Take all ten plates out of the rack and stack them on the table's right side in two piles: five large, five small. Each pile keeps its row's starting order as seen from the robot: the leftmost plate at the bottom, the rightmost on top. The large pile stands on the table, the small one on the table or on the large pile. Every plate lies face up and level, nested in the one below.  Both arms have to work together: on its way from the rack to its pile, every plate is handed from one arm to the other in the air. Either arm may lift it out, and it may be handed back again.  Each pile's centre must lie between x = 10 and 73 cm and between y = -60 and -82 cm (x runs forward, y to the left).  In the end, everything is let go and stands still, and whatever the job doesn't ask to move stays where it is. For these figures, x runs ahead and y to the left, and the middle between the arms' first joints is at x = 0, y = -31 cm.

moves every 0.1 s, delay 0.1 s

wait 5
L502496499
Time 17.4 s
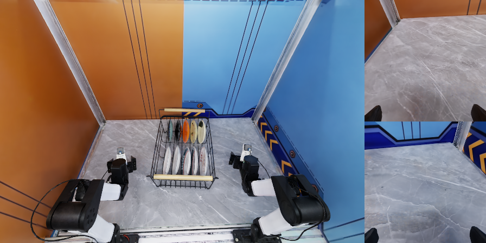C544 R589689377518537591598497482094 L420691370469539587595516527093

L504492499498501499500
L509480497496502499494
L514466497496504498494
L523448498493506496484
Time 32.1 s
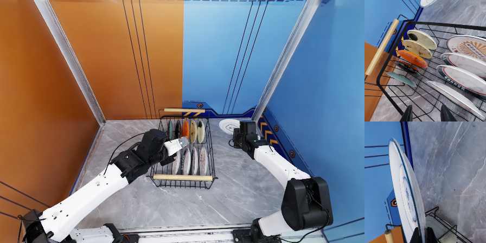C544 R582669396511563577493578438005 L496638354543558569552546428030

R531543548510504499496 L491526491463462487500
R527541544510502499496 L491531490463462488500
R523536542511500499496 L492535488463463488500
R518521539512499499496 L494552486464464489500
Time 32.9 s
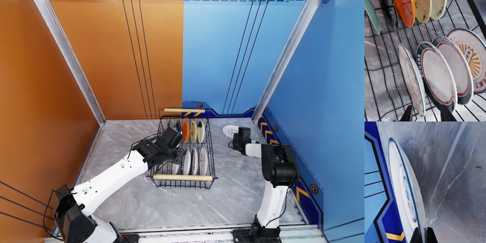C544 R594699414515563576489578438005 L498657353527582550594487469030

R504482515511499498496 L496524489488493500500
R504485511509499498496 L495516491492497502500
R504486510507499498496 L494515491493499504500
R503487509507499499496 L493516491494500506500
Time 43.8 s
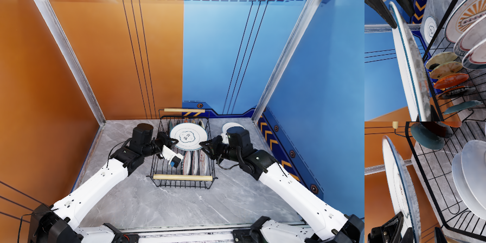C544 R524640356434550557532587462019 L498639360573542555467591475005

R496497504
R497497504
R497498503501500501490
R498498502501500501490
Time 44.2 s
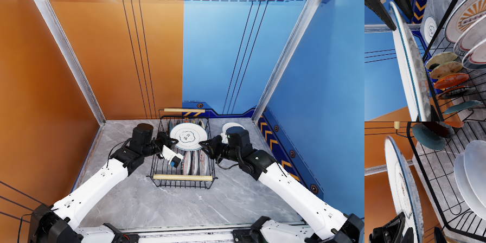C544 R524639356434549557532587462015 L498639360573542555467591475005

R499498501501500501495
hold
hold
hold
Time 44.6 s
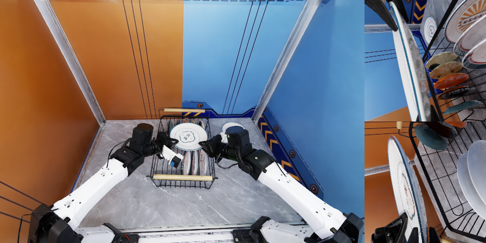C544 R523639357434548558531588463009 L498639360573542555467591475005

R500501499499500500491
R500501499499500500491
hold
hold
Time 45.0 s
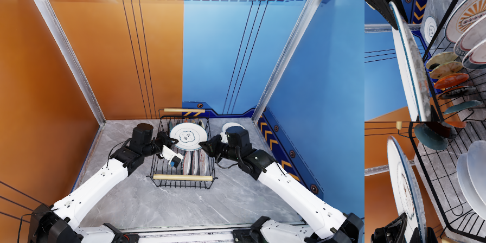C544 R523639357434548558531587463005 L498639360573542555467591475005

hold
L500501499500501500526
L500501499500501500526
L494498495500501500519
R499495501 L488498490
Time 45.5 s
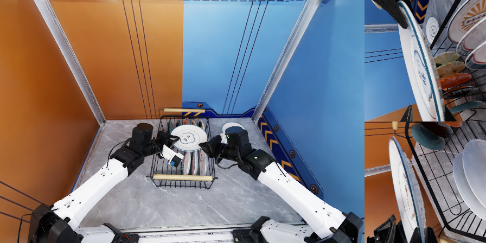C544 R523640356434550557531586460005 L498638360573540555468592476030

R508497504502504500496 L479494483497499500500
R518499508502509500496 L471490477496498500500
R542505516502523498496 L476494476490491497500
R565511524501535496496 L485502479483486494500
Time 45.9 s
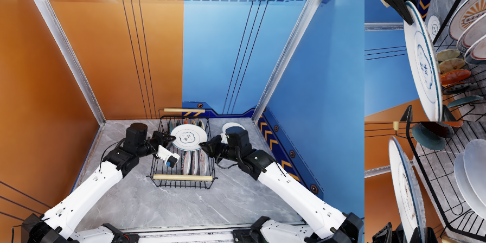C544 R526641357437550560529586459005 L492631356573537558471593477030

R583512531501545496496 L496517486472478490500
R591505535503549496496 L502532492463471489500
R589503536505548497496 L503537496459466488500
R586505537506546497496 L501535499458462488500
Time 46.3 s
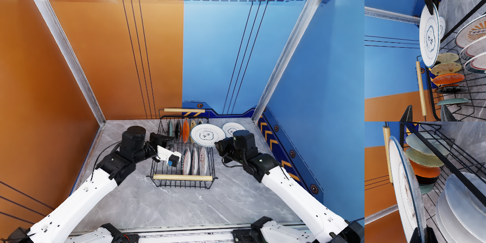C544 R551650367472557577515582445005 L495630351568540561491588454030

R578511540507540498496 L499531502459460487500
R571515545507535498496 L498529502460458487500
R561520549508528498496 L497530500460458488500
R553520552510522498496 L496531499460458488500
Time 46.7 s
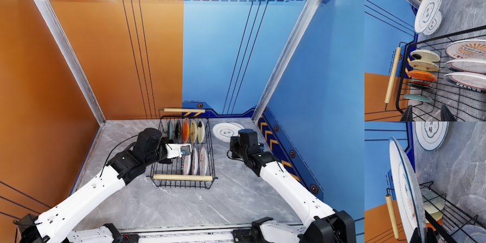C544 R572661378504561579498580439005 L500633351556551565524566428030

R543523556512514499496 L495532497461459489500
R538525559512508499496 L494532496461459489500
R534525561513504499496 L495532494461460490500
R530524563513501499496 L495532492461460490500
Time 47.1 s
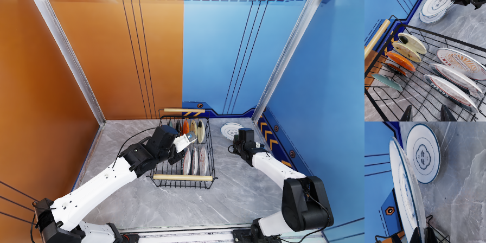C544 R585680393515562577491578438005 L505636352545564562558532425030

R525517563514499499496 L496537490461460491500
R523508565516498499496 L496542487461461491500
R519494561517498498496 L499558486461462492500
R517487556517498498496 L502572484461463492500
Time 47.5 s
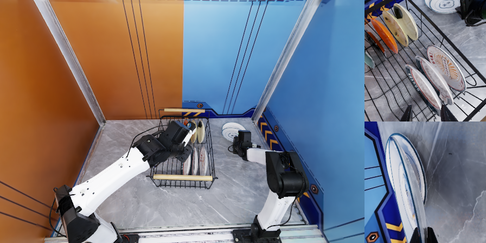C544 R592698406515564575489577437005 L508642352538576553584497445030

R513480544516498498496 L503569484467470495500
R511478535514498498496 L501563484473477497500
R508476525512499498496 L497545487482485501500
R507475520511499497496 L494530490489491503500
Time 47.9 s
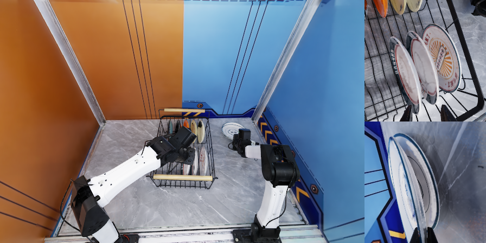C544 R594700413514560578489580441005 L511656349535584542592476470030

R506474518510499497496 L492522492493495505500
R506474517510499498496 L491522492494497506500
R506475516510500498496 L490523491494498508500
R506475516510500498496 L489523491494499508500
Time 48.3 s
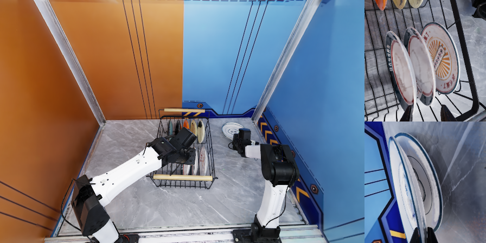C544 R594700414514559579490581442005 L512656349536583542593472474030

R505477515509500498496 L489521492495499508500
R504483511507500498496 L490517494496499507500
R502491505503500499496 L492511496497500506500
L495505498499500504500
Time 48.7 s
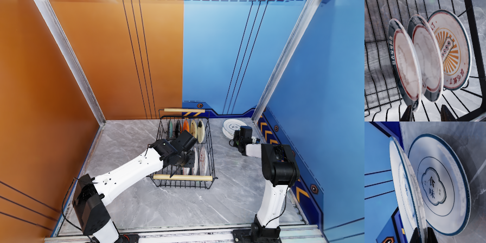C544 R595693418514552584491585449005 L510661347532587537594476476030

R500502499 L496501500
R500502499 L498498501
R500502499 L499498502
R500502498 L500498501
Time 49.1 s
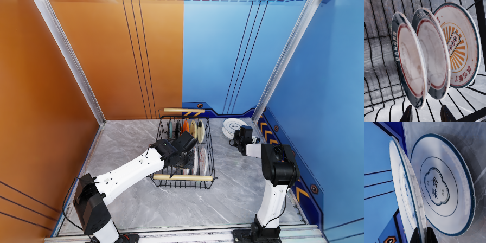C544 R595693418514552584491586449005 L509662347530588537595478477030

R500502498 L501497501
R500503498 L501497501
R500502498 L501497501
R500502498 L501498501
L501498501
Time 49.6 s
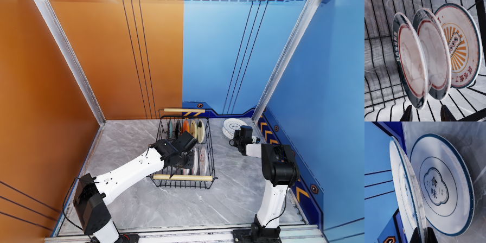C544 R595694418514553584491585448005 L509662347529588537595478477030

L501498501
L501498501
L501498501
L501498501
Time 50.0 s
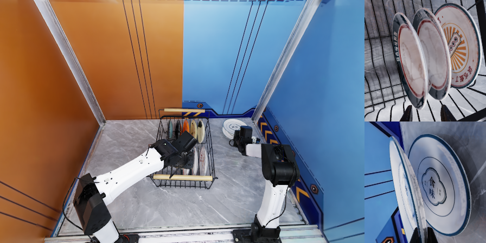C544 R595694418514553583491585448005 L509662347529588537595478476030

L501498501
L501498501
R501505502502500500496 L503505504
R502512504 L506512508
R504520507503500499496 L509522512501499499500
R505528508504500499496 L511532514
R503527507504499499496 L510533512
R502520505504499499496 L508528511
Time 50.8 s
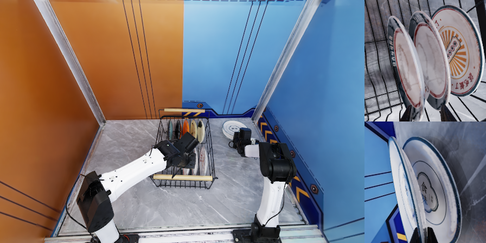C544 R596703419515554583491584447005 L512668350530588537595478476030

R500510504505499499496 L505517508
R499508502504499499496 L502510506
R499507501503499499507 L497507503499499498491
R499507500 L492506502499499496491
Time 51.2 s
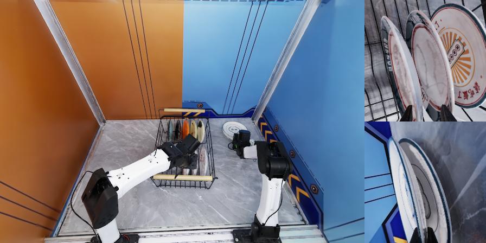C544 R597704420515551585491586450005 L514670351531587538594477475027

R499506499501499500514 L486505502498499491479
R498507499501499500509 L482498501498500486484
R498509497500499500505 L483488501499500481493
R498512496 L486486500499501479500
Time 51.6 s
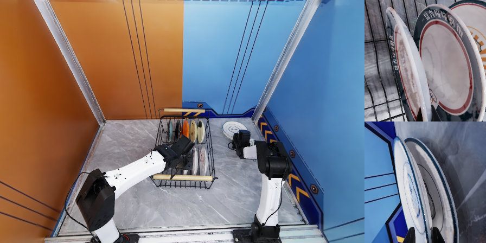C544 R597703421516548586492588453015 L508674352536585537593470478006

R497512491 L490487499500501482500
R496512487497499500500 L493488498500501484500
R495509478497499500500 L497483498501501488506
R493507470496499500500 L499478499501501491500
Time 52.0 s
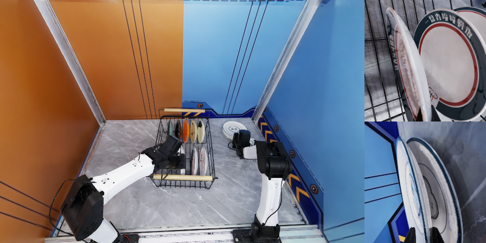C544 R597703421516547587492588453015 L505673352546581537589459479006

R490496465497497500500 L500463499501501493500
R487481466499496500500 L499448500502501494500
R482466463498492500500 L498431500503501494500
R476458461497489500500 L496422503504501494500
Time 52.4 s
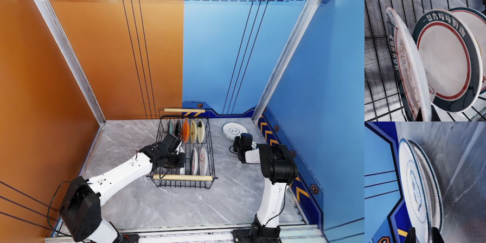C544 R596696412515546588492589455015 L504666352546582535589458479006

R470459456493485500500 L487418507511508498490
R466470452489483499500 L477420510517515503495
R464483448484482499506 L477440509524523509495
R463491447481481499506 L481458506529528513495
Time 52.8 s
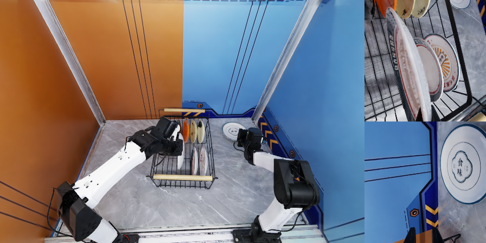C544 R590667404505535593499594465017 L499644356547578541587464467006

R463494446480481500506 L490477501532532516495
R464493447479481500500 L496481501536534516495
R464488449480481499500 L498480504539534515495
R464481452482481499500 L501477508542535513495
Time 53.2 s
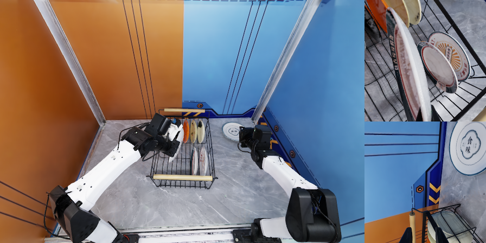C544 R582651391492539592506592462022 L496645355545579542575491435006

R464480451483481499505 L505473512544535512495
R465483451482481499505 L507471513545535511495
R463489451481480499505 L508469513546535510495
R460494452481480499500 L508468513546535510495
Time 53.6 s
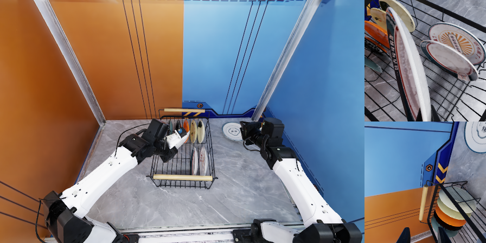C544 R573630380479539590514592464027 L496647355547574548546525415006

R454505452481478499500 L508466514547536509495
R449512452481478498500 L508464514547536509495
R443523453482476498500 L508464513546536508495
R439529454483476497500 L510463511546537508495
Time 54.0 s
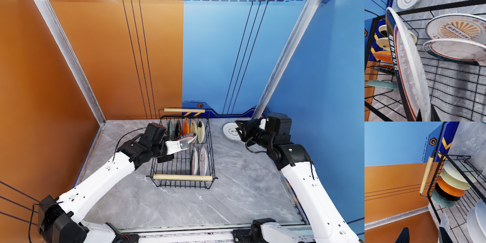C544 R559621368461543582523590464028 L495648357552568552509556418006

R440534457484476497500 L511463509545537507495
R443536461485478497500 L511462508545537507495
R454535468487482496500 L511462506541534505495
R462535472488485496500 L511462504537530503495
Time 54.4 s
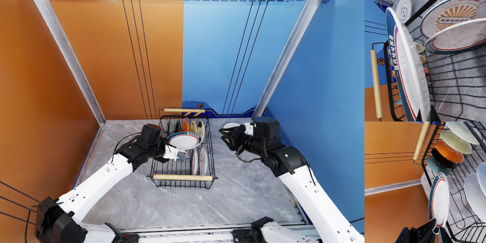C544 R540623356443546568533589467028 L495649359558563552472575440006

R475535479488490496500 L511462502530524499495
R483535484488493496500 L511464501525519496495
R492534489488496496500 L509466501519513493495
R496534492488498496500 L508467501515509491495
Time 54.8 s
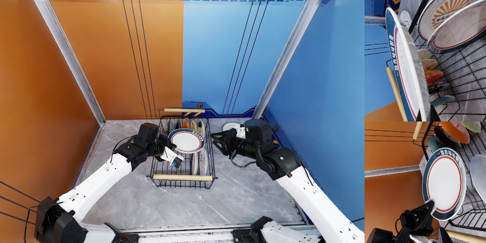C544 R533623352438546563535589470028 L496647359563559550457581459006

R498534493488498495500 L507467501512506490495
R498534493488498496500 L507467501511505490495
R498534493488499496500 L507467501510504489495
R498534493488498495500 L507467501510504489495
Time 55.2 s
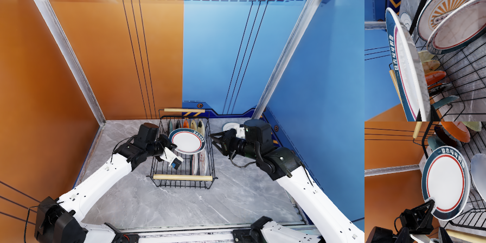C544 R533624352438547563536588469028 L496647359564558550455581463006

R498530493489499496500 L507469501509503490495
R499521495492499497500 L506475502507503492495
R499513496495499499500 L506484503505502494495
R500505498 L504492504503500496495
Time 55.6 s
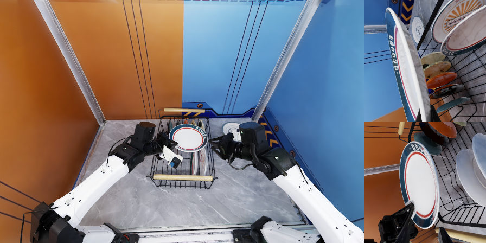C544 R533631351439555558540584462028 L497640358570550551460587470006

L502496503
L501500502
L500502501
L499503500
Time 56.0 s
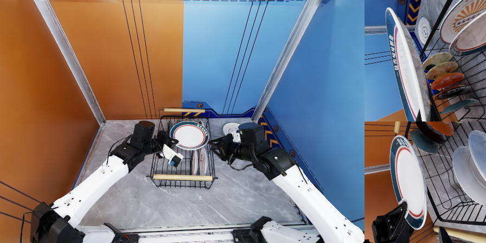C544 R533632350439555557540583462028 L498639359571547552462588472006

L499503500
L499502500
hold
hold
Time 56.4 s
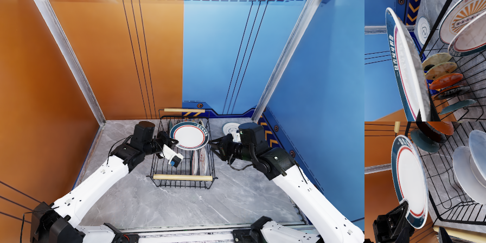C544 R533632350439555557540583462028 L498639359571547552463588471006

hold
R494505506500500500500
R489510511499500501500
R483517518497501502500
R479520522497501502500
R482514520499501503500
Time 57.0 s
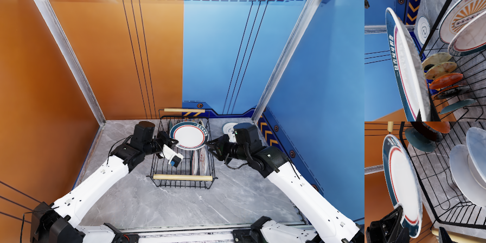C544 R529638353439559553540581457028 L498639359571547552463588471006

R486507518501501503500
R492498512503501503490
R495494508504501502490
R497494505503501502494
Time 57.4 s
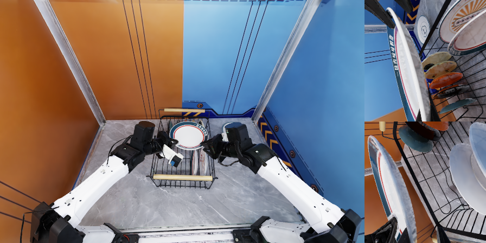C544 R526641357438558553539581456020 L498639359570548553462588471006

R497495503
R498496503
R498496503
R499497503502501500490
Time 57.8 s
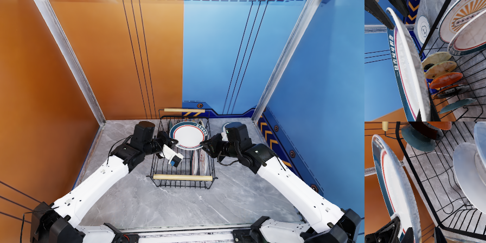C544 R525641357437557553538582456019 L498639359570548553462588471006

R500498502502500500490
R500499502501500500495
hold
hold
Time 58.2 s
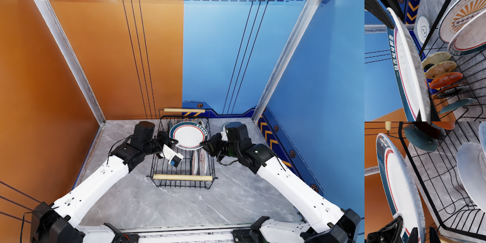C544 R525640357437556554537583457010 L498640359570548553462588471006

hold
R501501500500500499490
R501500500500500499490
hold
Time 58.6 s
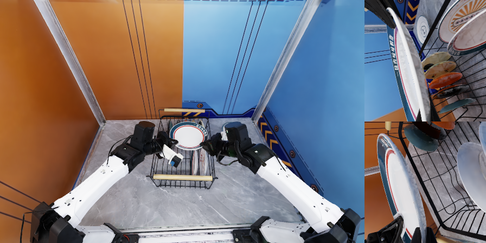C544 R525640357437556553537582457004 L497640359570548553462588471006

hold
hold
L501499500499500500525
L500499500499500500525
L495496496499500500519
